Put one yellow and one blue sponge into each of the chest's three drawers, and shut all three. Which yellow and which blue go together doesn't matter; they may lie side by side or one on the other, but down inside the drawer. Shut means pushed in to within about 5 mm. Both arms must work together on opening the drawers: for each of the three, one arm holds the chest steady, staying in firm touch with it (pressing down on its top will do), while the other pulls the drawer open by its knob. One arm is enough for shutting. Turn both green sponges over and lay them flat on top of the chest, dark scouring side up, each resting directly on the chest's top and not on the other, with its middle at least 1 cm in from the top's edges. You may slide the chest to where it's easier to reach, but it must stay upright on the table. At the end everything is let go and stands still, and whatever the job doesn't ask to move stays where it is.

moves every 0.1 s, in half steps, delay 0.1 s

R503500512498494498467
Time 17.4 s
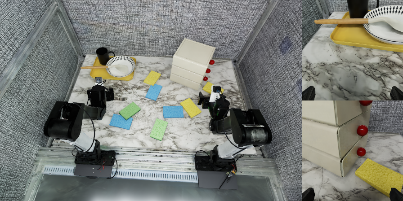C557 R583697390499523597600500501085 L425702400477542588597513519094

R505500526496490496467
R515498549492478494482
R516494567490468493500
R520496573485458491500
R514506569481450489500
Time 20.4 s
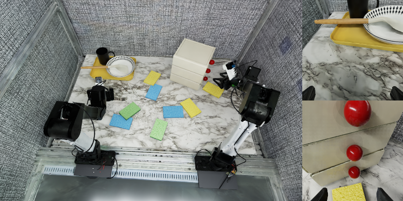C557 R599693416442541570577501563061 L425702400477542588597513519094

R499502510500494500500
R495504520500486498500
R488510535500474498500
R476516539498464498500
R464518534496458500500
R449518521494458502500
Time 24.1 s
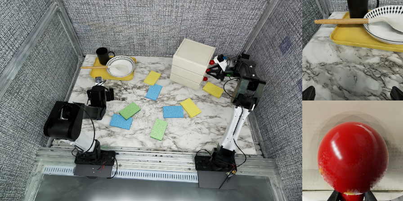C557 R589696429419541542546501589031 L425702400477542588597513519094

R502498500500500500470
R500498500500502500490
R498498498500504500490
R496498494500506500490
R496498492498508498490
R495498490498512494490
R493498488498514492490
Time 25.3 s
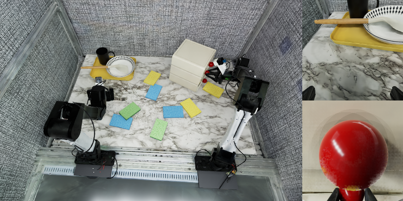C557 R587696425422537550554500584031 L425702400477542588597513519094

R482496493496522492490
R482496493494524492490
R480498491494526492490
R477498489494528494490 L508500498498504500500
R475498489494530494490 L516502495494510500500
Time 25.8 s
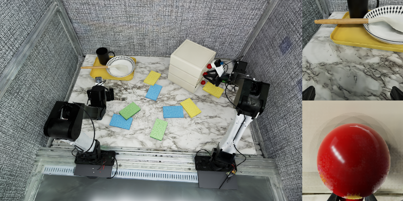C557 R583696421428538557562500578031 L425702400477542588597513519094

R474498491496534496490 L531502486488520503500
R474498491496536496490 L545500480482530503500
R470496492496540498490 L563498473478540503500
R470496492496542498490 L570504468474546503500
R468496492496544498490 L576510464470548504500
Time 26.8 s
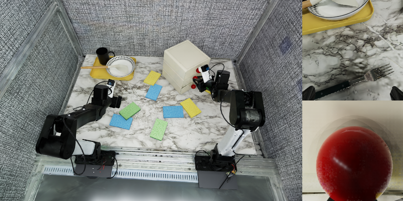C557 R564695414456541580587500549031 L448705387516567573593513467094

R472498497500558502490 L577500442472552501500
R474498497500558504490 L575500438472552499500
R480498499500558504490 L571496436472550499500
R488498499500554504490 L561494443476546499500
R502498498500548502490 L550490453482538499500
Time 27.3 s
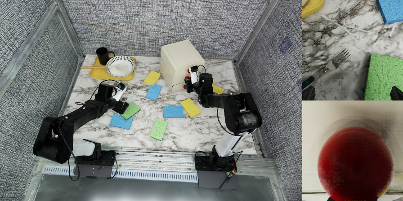C557 R553695414473542587596499530031 L460705378533577555581507442094

R504498500500546504490 L540492460484532499500
R504498502500546504490 L534492464486526499500
R508498504500542504490 L529490474490520499500
R510498505500540502490 L519490483494514498500
R514498507500536502490 L512492491496510498500
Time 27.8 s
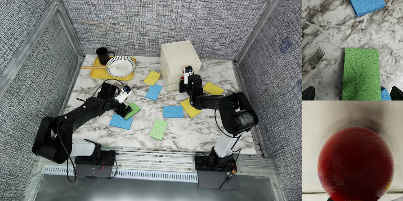C557 R548695413486542590599499515031 L465705372540581543572501431094

R514498507500536502490 L510492495498508498500
R518498505502532502490 L508490500500506498500
R518498505502532502490 L508488502
R516498505502532502490 L506490502
R516498505502532502490 L504494500
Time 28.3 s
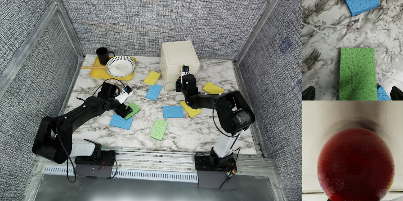C557 R545695414493543590600499508031 L466704372542580542571501429094

R520498503502528502490
R524498503504526502490
R526498503504522502490
R528498503504522502490
R528498503504520502490
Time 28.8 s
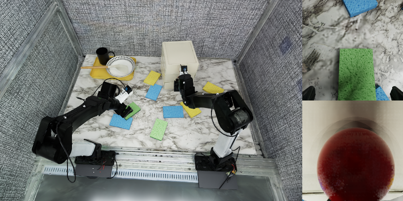C557 R544695414496543590600499505031 L466704371542581542570500429094

R528498503504520502490
R526498503502520502490
R526498503502518502490
R524498503502516502490
R522498501502514502490
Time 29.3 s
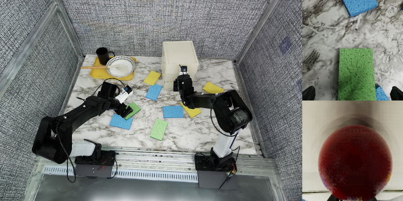C557 R544695414499542591600500502031 L466704371542581542570500429094

R522498501502512500490
R520498503502510500490
R516498501500506500490
R512498501
R508498502
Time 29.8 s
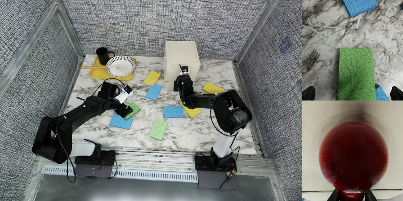C557 R546695414503542591600500497031 L466704371542581542570500429094

R506498502
R506498502
R506498502
hold
hold
R496498498
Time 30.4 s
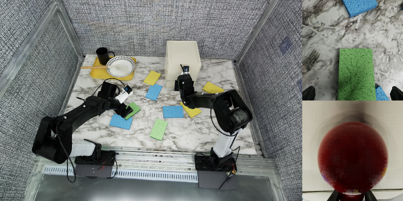C557 R547695414504542591600501495031 L466704371542581542570500429094

R496498498
R496498498
R496498498
R496498498
R496498498
R496498498
R496500498 L510516507496498504500
R496498498 L521532513492498508500
R496498498 L527552517491496513500
R496500498 L521558519493494512500
R496500498 L511548517497492510500
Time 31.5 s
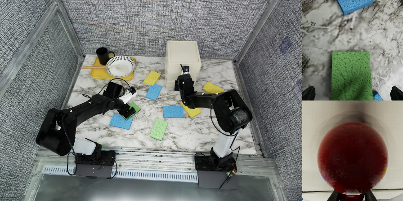C557 R547695414504542591600501495031 L471711372539585536568500427094

R496498498 L503538520500492506500
R496500498 L501532520502492502500
L499532516502494500500
L498532508
L494528502
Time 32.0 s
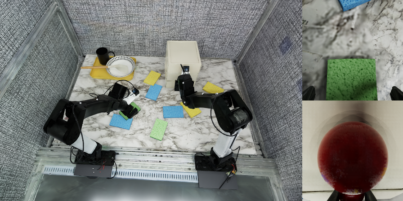C557 R547695414504542591600501495031 L473716375537585537569501428094

L492530496498494502500
L492534494496496504500
L492540492496496504500
L491542490494496504500
L489536489496496504500
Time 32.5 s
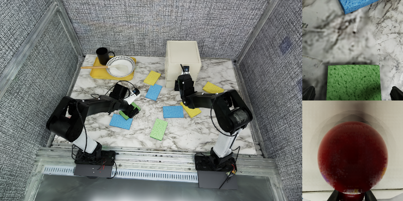C557 R547695414504542591600501495031 L473719376537585538569502428094

L489528491496496504500
L489524491496496502500
L489522491496496502500
L489524489494496504500
L487524487494496504500
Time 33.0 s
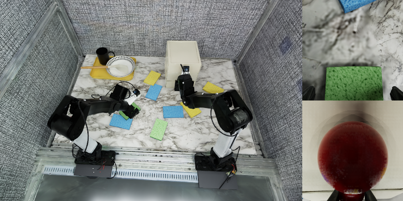C557 R547695414504542591600501495031 L473720377538584539569502428094

L489520489494496504500
L492512492
L496504498
hold
hold
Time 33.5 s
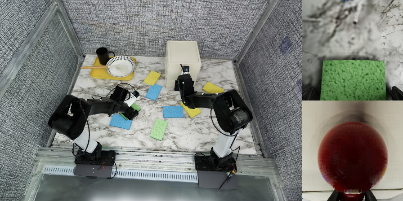C557 R547695414504542591600501495031 L472722375535586537571502429094

hold
hold
R498500500502500500540 L500500500500500500460
R498500500502500500540 L500500500500500500460
R498498500502500502540 L500500500500500500460
R494488506506502508525 L500500500500500500460
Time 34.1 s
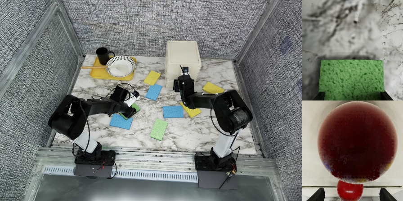C557 R548698413505544590600496497072 L472722375535586537571502429057

R494482508507502510520 L500500500500500500460
R494482508507502510509 L500500500500500500460
R494484508507502510500 L500500500500500500460
R494484508507502510500
R494484508506502508500
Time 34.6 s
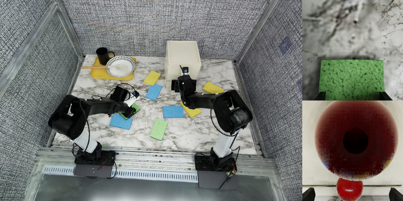C557 R548697413504544590600498496092 L472722375535586537571502429057

R493486484504500506500 L500484498
R494488462 L498470498
R497482442503500512500 L502448498498498494490
R496478430501502520500 L508424502495498488490
R496470430500504532500 L525412513493494476490
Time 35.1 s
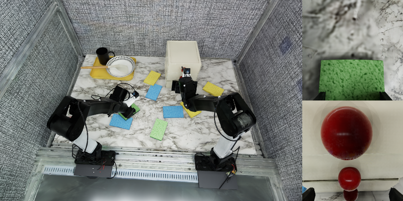C557 R548693407502541591600505496092 L472719374535586536571500430057

R498470432496504540500 L537414516486494465490
R498478430492504544500 L543428516478490457490
R494488428490502547500 L549434513474490453490
R488498429489502549500 L555434515473490451490
R486500431489500549500 L559436517471490449490
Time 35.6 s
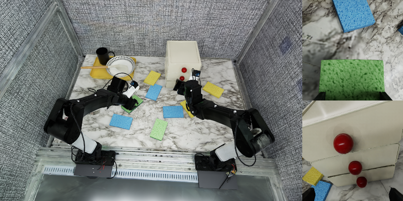C557 R548682396494535593593535493092 L479706379551579533574479436057

R484500433491502549500 L559434519471490447490
R483498435493502548500 L559432523471490445490
R481498439495502548500 L561426525473490445490
R481498443495502548500 L565420527475490445490
R479496447497504548500 L568412528477490445490
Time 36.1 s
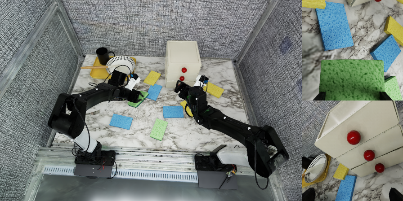C557 R544675385484529594576565493092 L488697383569567525569448449057

R477494451499504548500 L570410530477490443490
R476490457501506548500 L574408530477490443490
R478484463503508548500 L576406530477490445490
R476478465505510550500 L580402528477492445490
R476474467507510550500 L582396528479492445490
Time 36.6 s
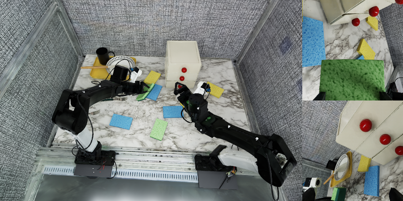C557 R537669377476519595551586495092 L499687388584549524555423468057

R476474469507510552500 L579394526479492445490
R476472471507512552500 L577394524479492445490
R476472471507512552500 L575392518479494443490
R479476473505512548500 L569394516481496445490
R489492483502510532500 L551408511488498457490
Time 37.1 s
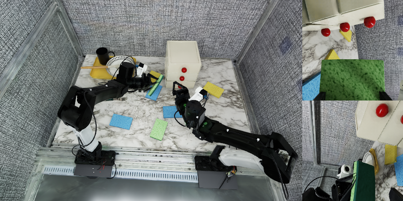C557 R530660371475505597518598500092 L513676391593528524532406487056

R495504490499510520500 L542412508490500460490
R500508492499508512500 L536416506494500464490
R496512492498504508500 L534422504496502468490
R494516492 L528432503499502474490
R492518492496502502500 L524438505501500476490
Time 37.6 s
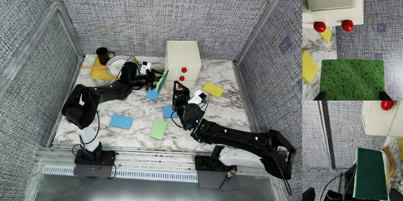C557 R529657369478499598503600502092 L519668392596514524515401498056

R489520491496502502500 L520442505501500478490
R487518491496502502500 L518448505503500480490
R492520494 L516450503503500482490
R496520496 L516448503503500482490
R496520498496500494500 L516450503503500484490
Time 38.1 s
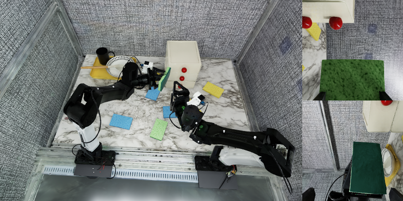C557 R528656368479497598497600502092 L521664391597507523506400503056

R496522498496500492500 L514456503505500486490
R494522498495500490500 L510462505507500490490
R494522498495500490500 L508464506508500492490
R496520498495500490500 L506466506510500493490
R498518498498500492500 L506468506510500493490
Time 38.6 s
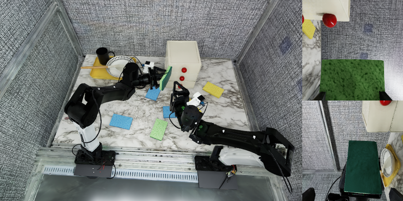C557 R528657368479498598497600501092 L522662391597504522503400505056

R500514500498500492500 L506468506510500493490
R500514500498500492500 L504474506510500493490
R500508500 L502484502506500496490
R500506500 L500496502
R500504500
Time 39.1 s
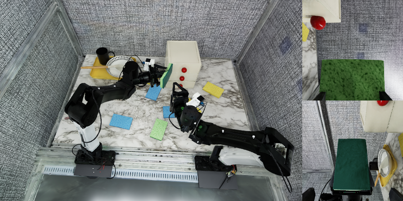C557 R528658368479500598500600500092 L523658391597500523500400500056

hold
hold
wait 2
R489496515
R480494529
R470488546
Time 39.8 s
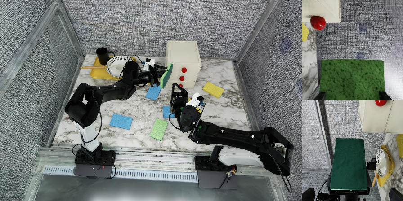C557 R526662369480503598504600498092 L523658391597500523500400501056

R469468552504500506500
R474458543507500512500
R476458537509500512500
R482464533509498512500
R484466531509500512500
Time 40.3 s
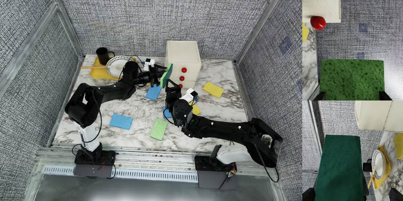C557 R521662376480505598506600496092 L523658391597500523500400501056

R487464527509498512500
R487462525509498512500
R489462525509500512500
R489464525507500512500
R487464525507498510500
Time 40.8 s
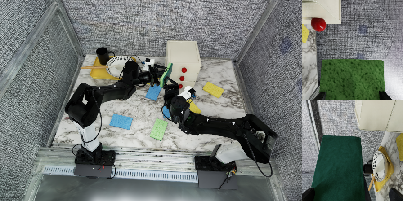C557 R520662380481504598506600497092 L523658392597500524500400501056

R491464520507498510500 L502500496
R491468515507498510500 L504500494
R491470511507496510500 L504500492
R490472509507496510500 L504500494
R492472508506498508500 L504500494
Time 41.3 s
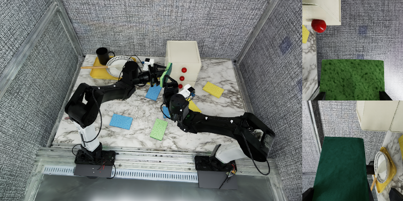C557 R519661381480503598504600497092 L523658392597500523499400501056

R494474508506498508500
R498476508504500508500
R500480506504500506500 L498500504
R500488502 L498500504
R500494500 L498500504
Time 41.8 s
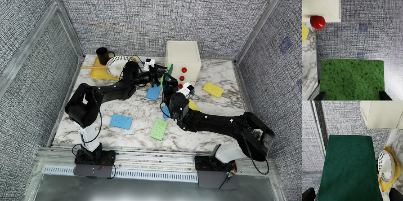C557 R518658382480501598502600500092 L523658391597500523500400501057

L498500504
hold
hold
R502500500500500500460
R502500500500500500460
